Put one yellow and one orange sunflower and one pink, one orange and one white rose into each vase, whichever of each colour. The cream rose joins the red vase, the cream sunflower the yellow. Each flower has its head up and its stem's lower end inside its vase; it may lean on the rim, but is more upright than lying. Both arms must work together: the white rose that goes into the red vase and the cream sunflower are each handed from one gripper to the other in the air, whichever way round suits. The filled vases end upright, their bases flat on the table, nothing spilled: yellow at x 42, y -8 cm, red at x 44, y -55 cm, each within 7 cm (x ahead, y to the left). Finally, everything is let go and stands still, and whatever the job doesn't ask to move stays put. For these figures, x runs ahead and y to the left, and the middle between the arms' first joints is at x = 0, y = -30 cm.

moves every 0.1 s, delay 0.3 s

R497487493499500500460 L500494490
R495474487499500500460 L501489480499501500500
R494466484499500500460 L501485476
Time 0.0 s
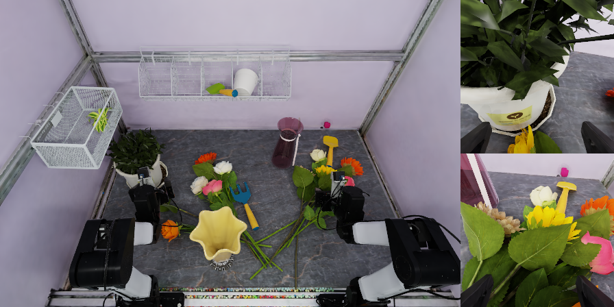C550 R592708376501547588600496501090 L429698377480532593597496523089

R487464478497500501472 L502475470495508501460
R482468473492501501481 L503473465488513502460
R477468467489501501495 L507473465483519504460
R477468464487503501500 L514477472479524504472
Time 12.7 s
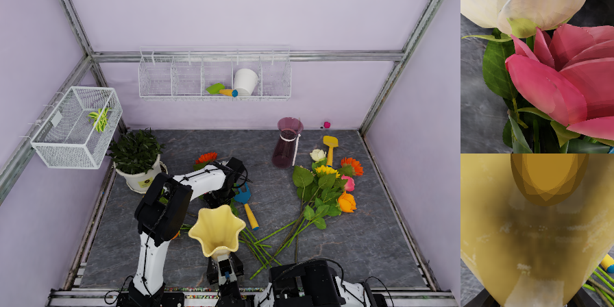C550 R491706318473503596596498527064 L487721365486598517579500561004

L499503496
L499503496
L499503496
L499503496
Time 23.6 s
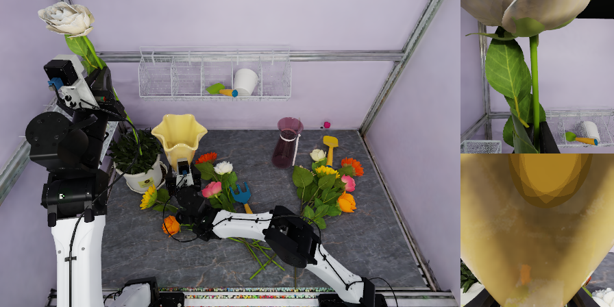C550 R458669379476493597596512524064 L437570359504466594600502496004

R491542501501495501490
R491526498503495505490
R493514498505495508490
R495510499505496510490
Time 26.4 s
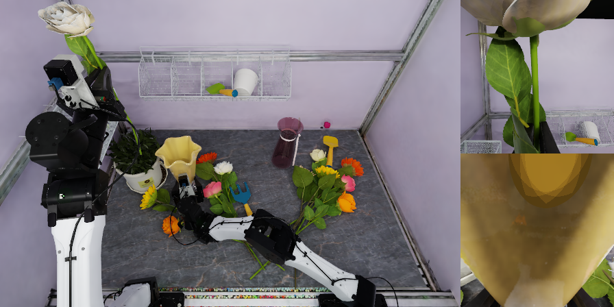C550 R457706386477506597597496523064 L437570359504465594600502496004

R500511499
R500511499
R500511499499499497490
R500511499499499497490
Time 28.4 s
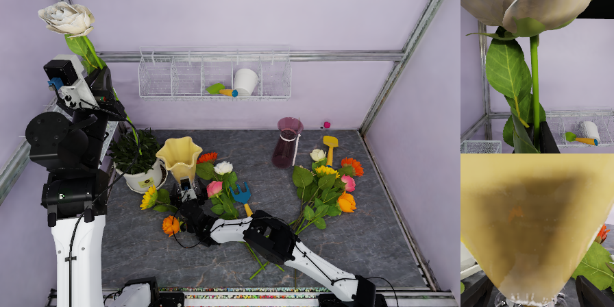C550 R458709384475505597597498525089 L437570359504465594600502496004

R527455479496504509500
R535455490493507512500
R541464497489508513500
R544475501486509512500
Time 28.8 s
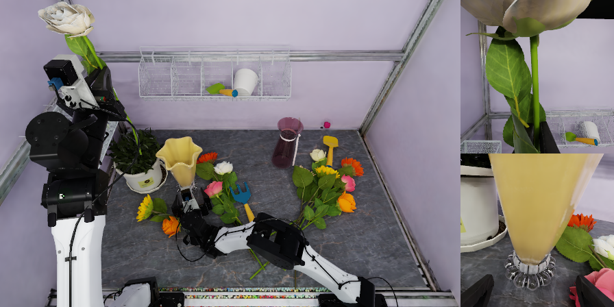C550 R462707372474511596596492527089 L437570359504465594600502496004

R546485504484510511500
R547491507483510510500
R546495506483509509500
R545496504482508509500
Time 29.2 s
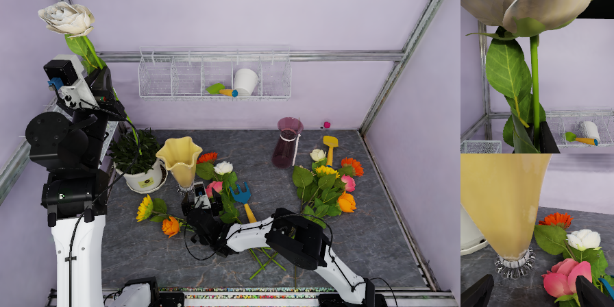C550 R474700369478520596598501522089 L437570359504465594600502496004

R544496503482508509460
R544496502482509509460
R544496502482509509460 L504502505500501500497
R544497500481509509476 L508503509500502500497
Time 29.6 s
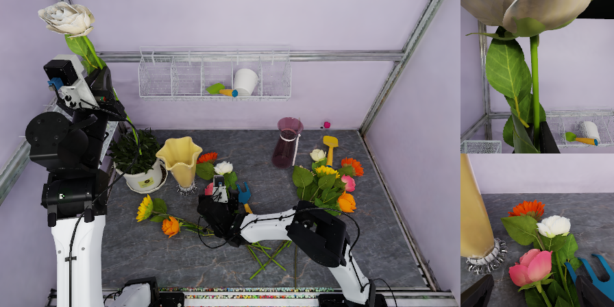C550 R489700371487536592599509511080 L437570359504465594600502496004

R544497499481508508486 L511505514499503500497
R544497498481508508500 L511506517498503500497
R544496497481508507500 L509507518
R544497496481509507500 L509505516498502501497
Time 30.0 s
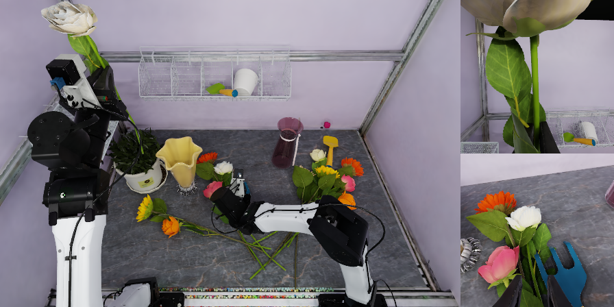C550 R503701373493552585599516499028 L439570360506465593600501494004

R543496495481509506500 L510503514
R544497493481508506500 L510501513499502501497
R544496492481508505500 L511500513
R544494492481508506500 L509499512501501501497
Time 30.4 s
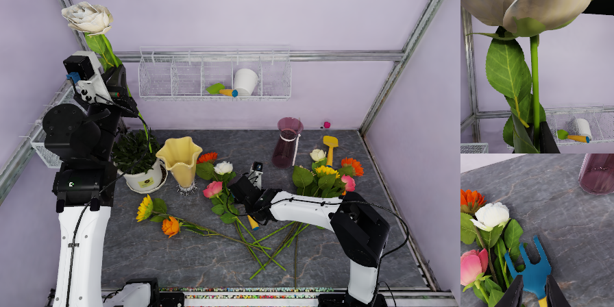C550 R518702373497567574597520486027 L443573366510468594599501490004

R543493492481508505500 L510497511
R541491492481508506500 L510496510502500501497
R539488493482508506500 L510497511
R538484493483508506500 L508498512501500501497
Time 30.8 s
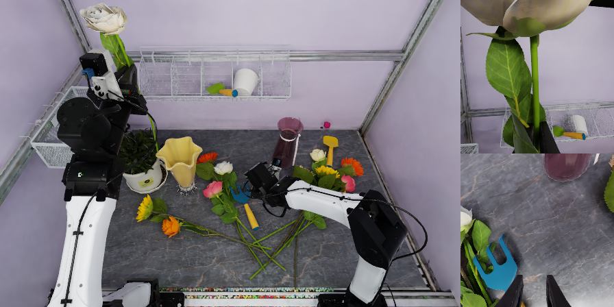C550 R533703372501581559594519472027 L447576371513471595599501487004

R538483493483508506500 L508498512
R538483493483507506500 L507498512
R539483493483507505500 L508498511
R539485492482506504500 L508498511502499501497
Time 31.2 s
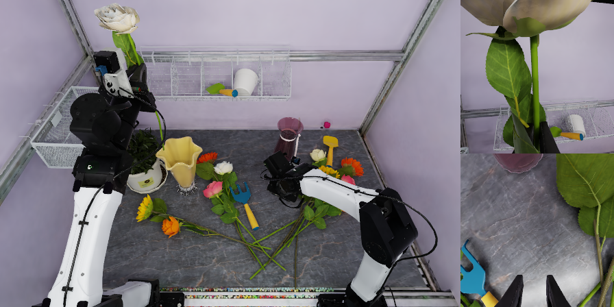C550 R547704371504591541589515458027 L451578375515472595599501485004

R524488492487503503500 L505497508
R522494491486502502500 L504499509
R521498490486501502500 L503499508
R522498493486502502500 L503498507
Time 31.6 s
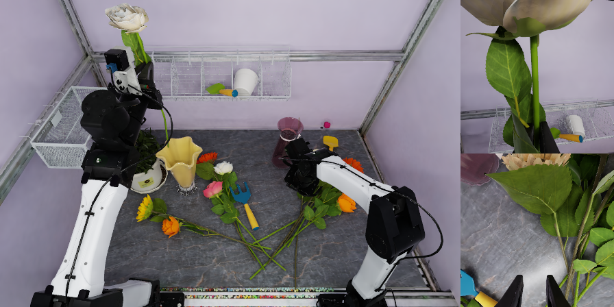C550 R561700371503597525583512445027 L454579379516472595599501484004

R518496496490501501500 L503497505
R513496496491500501500 L502499505
R511497496492500501500 L503501505
R511498497493500501500 L503501506
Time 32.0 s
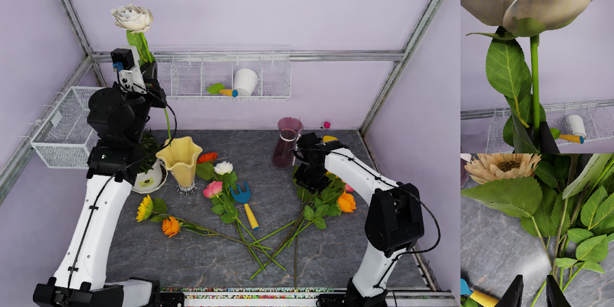C550 R568699370501599513580507440027 L455580381515472595599502484004

R512498498494501501500 L503503506
R510497498494500501500 L502504507
R508497499495500501500 L502504507
R508497499495500501500 L503504507
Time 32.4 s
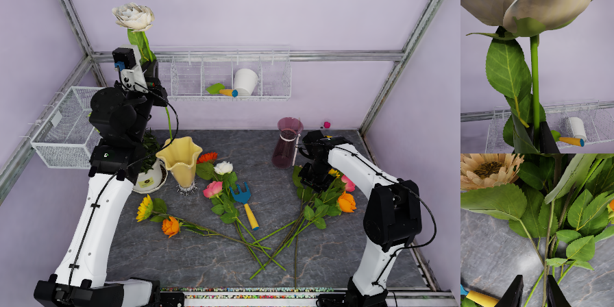C550 R572700369500600506579504439027 L455580382515471594599502485004

R509497499495500500500 L503504506
R506497499496500500500 L502504505
R503496499 L501503504
R501496498 L501503504
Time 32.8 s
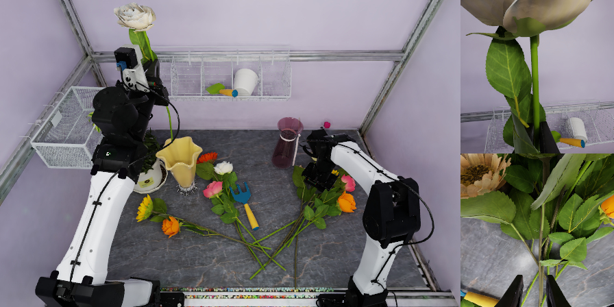C550 R574700369499600501578501437027 L456580383515471594599502485004

R501496499 L501504504
R501496500 L501504504
R501496500 L501504503
R501496501 L501502502
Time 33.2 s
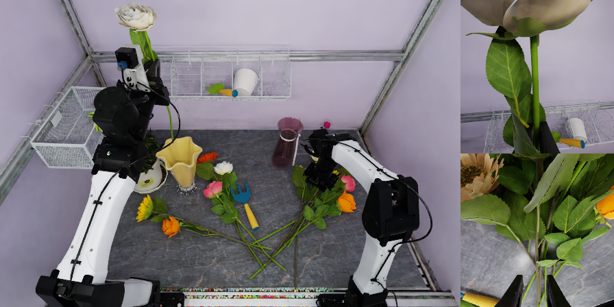C550 R575700369500600499577500437027 L456580384515471594599502485004

R501498500
hold
hold
hold
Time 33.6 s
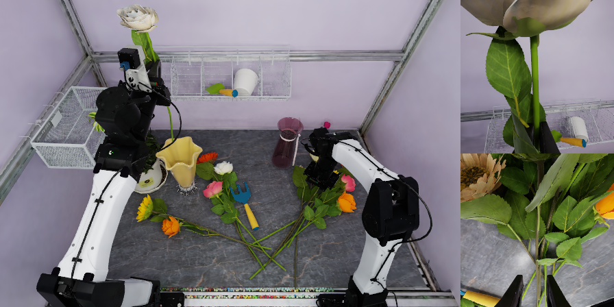C550 R576699369499600499578500437027 L456582385515471595599502485004

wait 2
L502512503498500499497
L504524507496500499497
L505536511494500500497
L504537511494500500497
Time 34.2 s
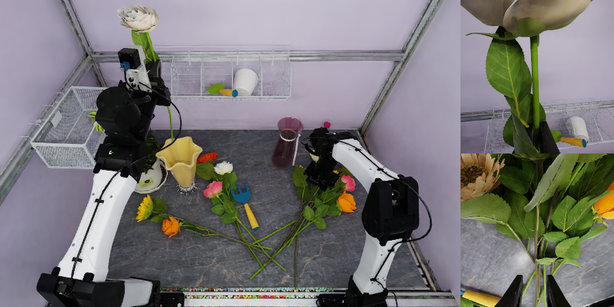C550 R576699369499600498578499437027 L456582385515471595599503485004

R503506505505500496495 L502533509495499499497
R506511509510501493495 L502530508496499499497
R509516513514501489500 L502530508497500499497
R512514516518501487500 L502531509497500498497
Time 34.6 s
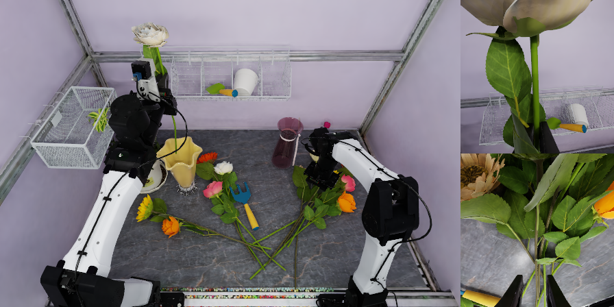C550 R576699369499600499578500437026 L458595389515480597599502485004

R507501517517501490500 L501532511496500498497
R504492516515501494500 L501532512496499498497
R503488514512502496500 L502533513496500498497
R502489508508502497500 L502534513496500498497
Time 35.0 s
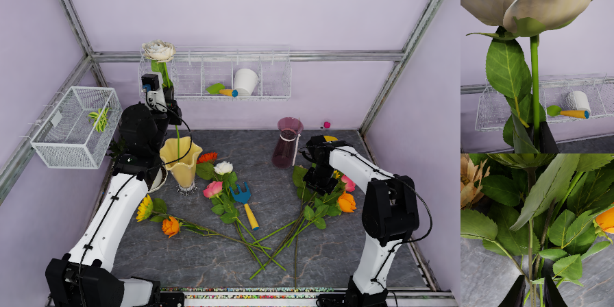C550 R578707369508600503578496438022 L459607392515486598599502485004

R501501503506502498500 L501531512496500498497
R501509502505501498500 L501526510497500498497
R500515501504501499500 L500520508498500497497
R500510503504501499500 L500511505
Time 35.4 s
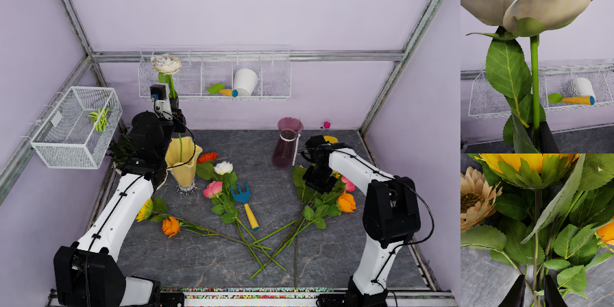C550 R579707373511599511578498437022 L460619396514492599599502486004

R499509504504500499500 L499509504
R499510504503500499500 L499508504500500498497
R499512502 L499509504
R500512501 L499510504499500498497
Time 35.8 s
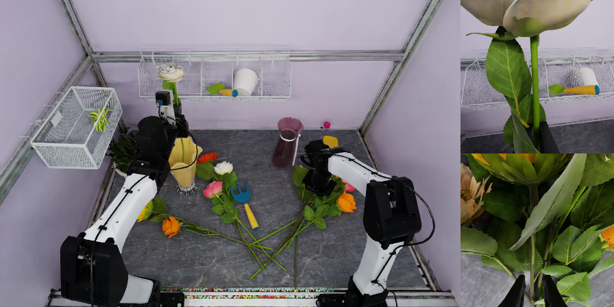C550 R580711372512599512577498437022 L460626399514496599599501486004

R500513501 L499510504
R500514500 L499509504498500498497
R500515500 L499509504
R500515499 L499507503
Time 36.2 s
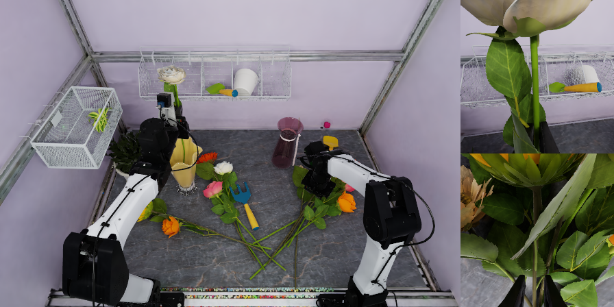C550 R580713373511598514577500437022 L460629400514497599599501486004

R500512499 L499505502
R500509499 L499504501
R500507499 L498502501
R500507498 L498502500
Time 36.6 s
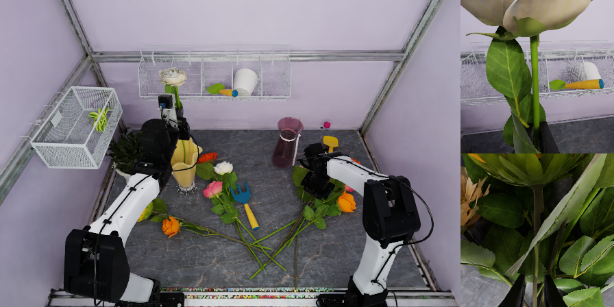C550 R579715373511598514577500437022 L461631401514498599599501486004

R500507498 L498502500
R500507498 L499502500
R500504498
R500502499
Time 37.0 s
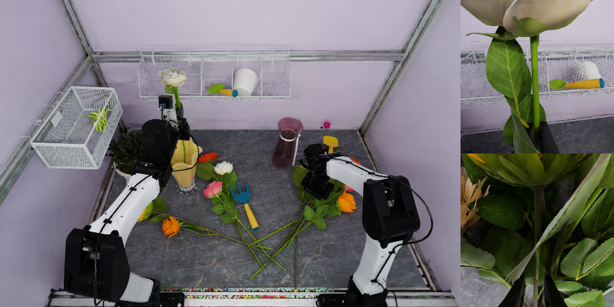C550 R579716373511598515577500437022 L461632401514498599599501486004

hold
hold
hold
R501500499500500500478 L500505502
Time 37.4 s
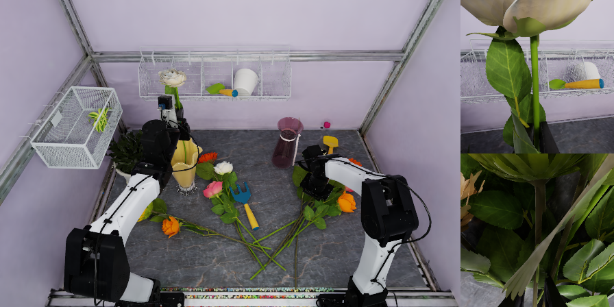C550 R579717373512598514577499437022 L461632401514498599599499486004

R501500499500500500478 L500509504499500500497
R500500500500500500493 L500512505
L500512505498500500497
L500509503
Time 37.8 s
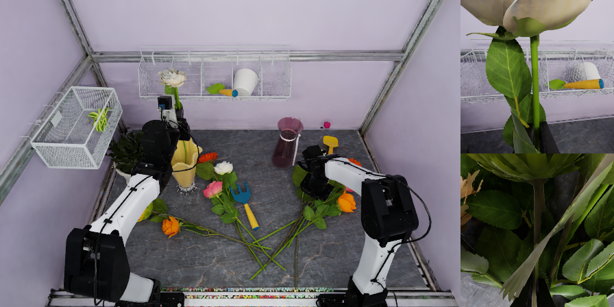C550 R579717372513598514577499437006 L461632401514498599599499486004

L500507503499500500497
L500507503
L499507503
L499505502
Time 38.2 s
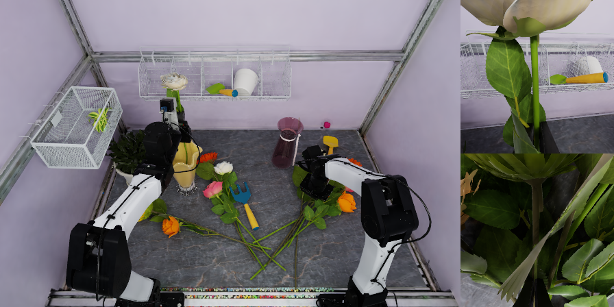C550 R580718372513598514577499436004 L461636402514500599599499486004

L499502501
hold
hold
hold
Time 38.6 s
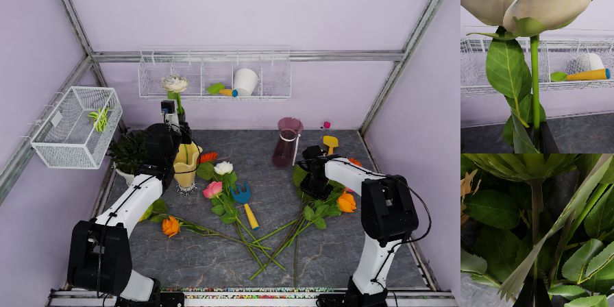C550 R580718372513598514577499436004 L461639403514501599599499486004

hold
R500484502504500498497 L499500501499499500523
R499469504508499496497 L499500501499499500523
R499464505509499496497 L499500501499499500517
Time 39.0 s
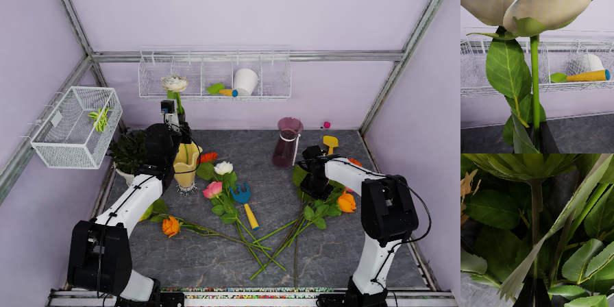C550 R580718372513598514577499436004 L461638403514500599599499486004

R500452508513499495497 L498500489499500500523
R501446510514499495497 L497500476499500500522
R501451509513499496497 L496500473499500500511
R500449509514498496497 L495494467
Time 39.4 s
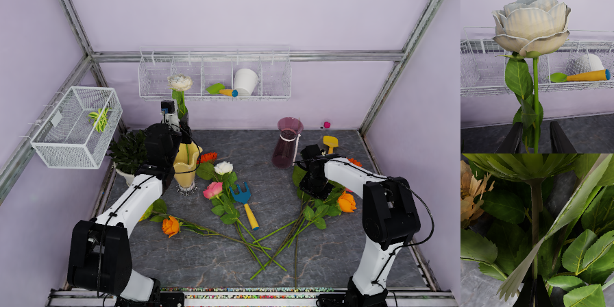C550 R579713373515597518578499438004 L461638403514500599599499486031

R500448508514498496497 L495492465
R500453507513498496497 L496497469
R499448510514497496497 L496499468
R499446510515496496497 L496500467
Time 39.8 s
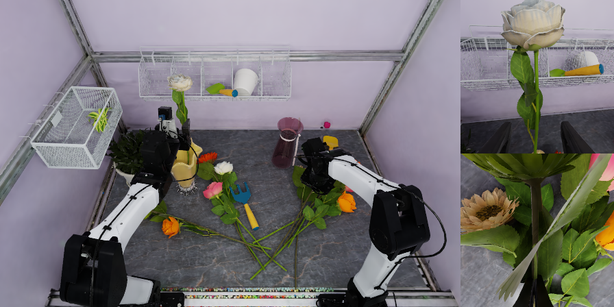C550 R578702375519594528579502439004 L460639395515501599599499486047

R499451509514497496497 L497503470
R498448509515496496497 L497502468
R498445509516496496497 L497502467
R499450509514496497497 L496505471
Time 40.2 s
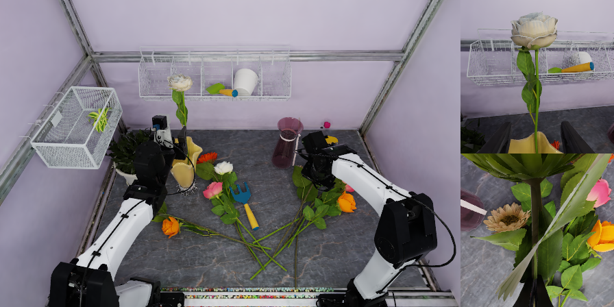C550 R577691377521590539581506442004 L458638385515500599599499485047

R499446509516496497497 L496504469
R499443510517496497497 L496505467
R498449508515496497497 L497507471497499501500
R497444510517496497497 L497508469497499500500
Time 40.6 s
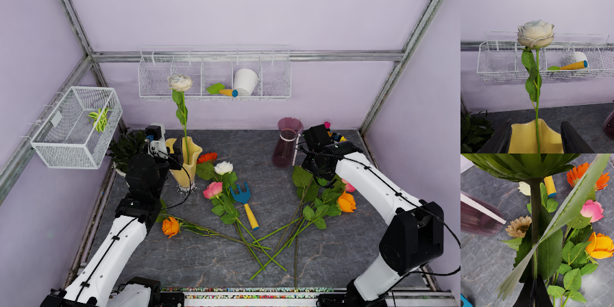C550 R576680379522584549584510446004 L457636376514498599599499486047

R498442510518495497497 L498511469495499500500
R498446510517496498497 L498514473494499500500
R497441511519496498497 L497519474492498499500
R496437512521495498497 L497528475488497497500
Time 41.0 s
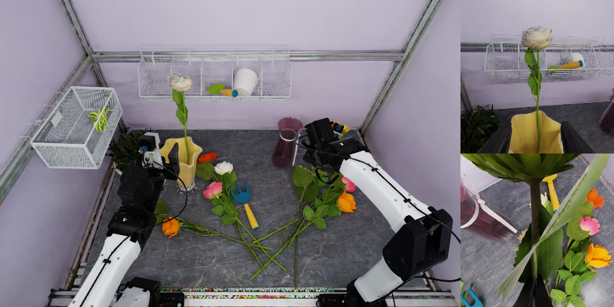C550 R575669382522578558587512451004 L455636367514497599599499486047

R497443510519496499497 L497531479488497497500
R497439510520495499497 L498535480485495496500
R497435511521495499497 L499539482483494496500
R496440510520496499497 L500537485484494496500
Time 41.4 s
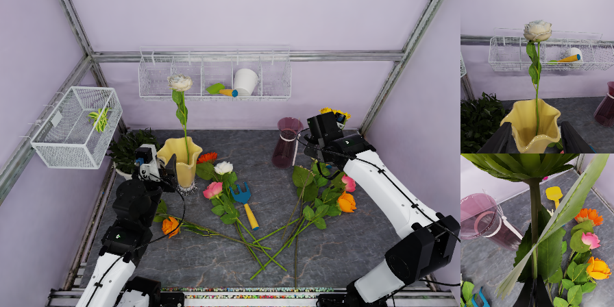C550 R573658384521570568589514457004 L454638358513501599599496487047

R496436510521495499497 L499539485482492496500
R496434509522495499497 L499541485481491495500
R497438508520495500497 L499535486483491496500
R496434508522495500497 L500534487483490496500
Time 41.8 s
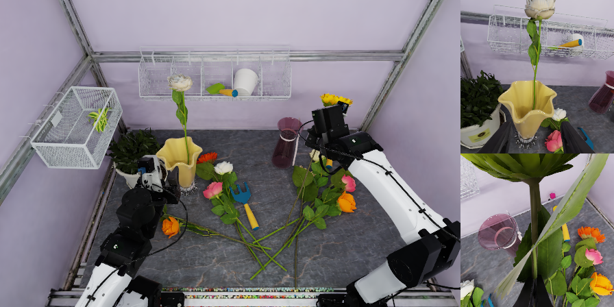C550 R572648387519561577592517464004 L456646353511513599599490490047

R496430508523495500497 L502534487481489496500
R496436506521495500497 L502527489484490496500
R496432506522495500497 L503524489484489495500
R495430506523494500497 L505524489483488495500
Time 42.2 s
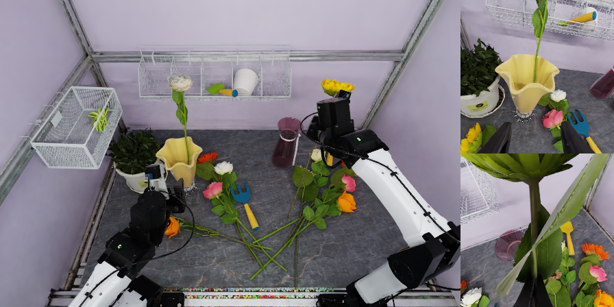C550 R571637390517551584594518471004 L459657349507530595599485497047

R496436504521495501497 L506519490486490496500
R494434505522494501497 L508520491484489496500
R493433506522493500497 L509522491483488496500
R493439505520493500497 L508515492486490496500
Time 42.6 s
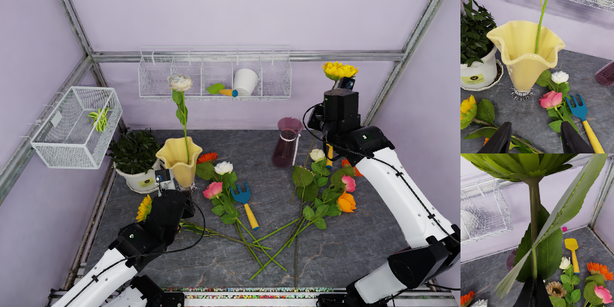C550 R569625393514538591596519477004 L464666347503547588598481507047

R492438506521492500497 L511516493486490496500
R492440508520492499497 L513519492483490496500
R493448508518493500497 L513513493486492497500
R492443508519492500497 L517515493484492496500
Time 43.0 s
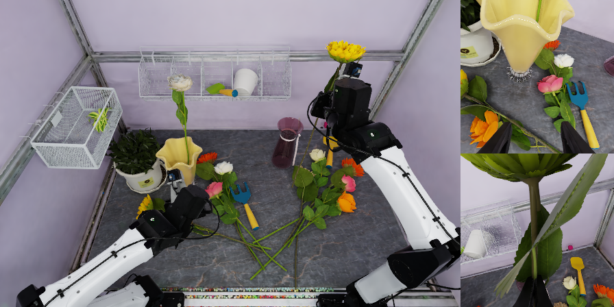C550 R568611395510524596597520484004 L469674346498562579596480518047

R494440507521492499497 L520518491482492496500
R496445505519493499497 L517514492484494497500
R495442504520493499497 L520516492483494497500
R494439504521492498497 L522516491481493496500
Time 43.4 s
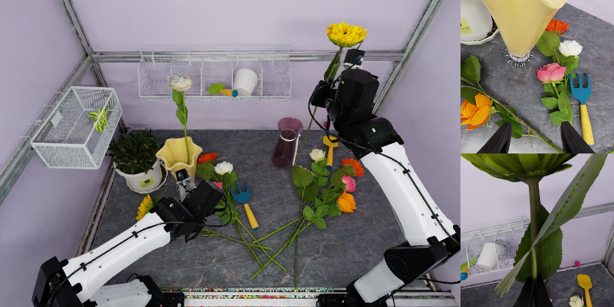C550 R566601398505513599598519492004 L475680347495573568594480529047

R495446503519493499497 L519512492484494497500
R495446503520492498497 L521515492481494497472
R494444503521491497497 L523516491479493497472
R492445507523490496497 L530519495475492497485
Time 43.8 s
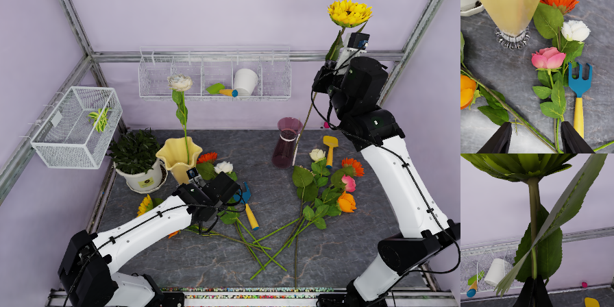C550 R564589401500499600598517500004 L483685348494583555590481539047

R491451509522490495497 L531521494473491497500
R492464504517492496497 L517515490479493499500
R492473504515493496497 L512512488480493499500
R494478502514494496497 L508510488481493500500
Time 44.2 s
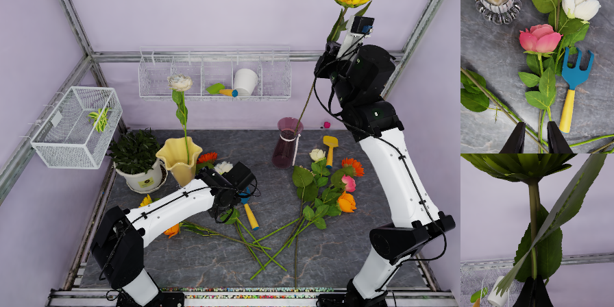C550 R562579405494486599599514508004 L494690350496592538586484548020

R496479503514494497497 L511511493481493500500
R497483502511496498497 L504510491485495501500
R497490503509496498497 L500509489486496502500
R497494503507497498497 L498506489487496502500
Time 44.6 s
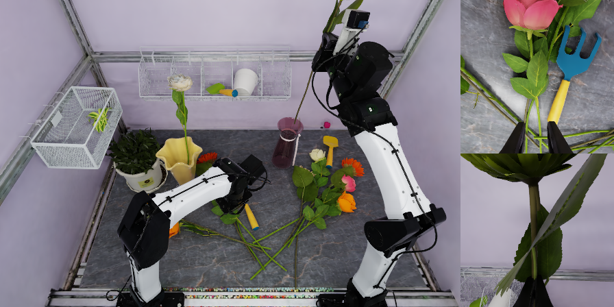C550 R560575409488478597599509514004 L503695351499597523582488555020

R498496503506497498497 L500506492488496502500
R499494501506498499497 L498507492489497503500
R499494501506498499497 L496507490489497503500
R500494501506498499497 L496506491490497503500
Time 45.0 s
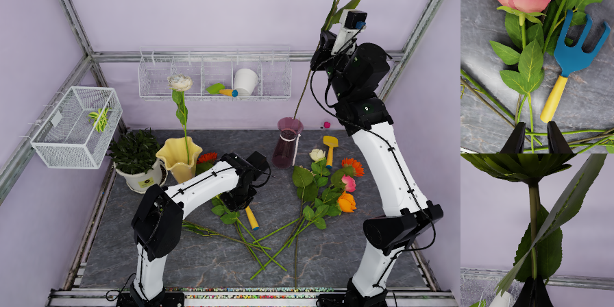C550 R559576411485475596598507517004 L507698352501599513580492560020

R500494501506498499497 L497505492490497503500
R500493501506498499497 L496505492490498504500
R500492499506498500497 L494503491492498504500
R501490498506498500497 L491501489493499504500
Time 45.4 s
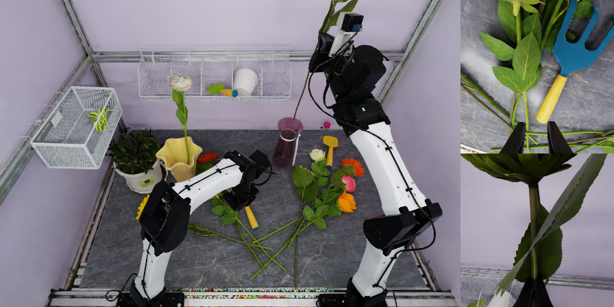C550 R559578412485475596598506517004 L509700352502600507578494562020

R501490498506498500497 L490499488494499504500
R501488497506498500497 L489499489495499505500
R501488496506498500497 L489499489495499505500
R501491497505499500497 L489499490495499505500
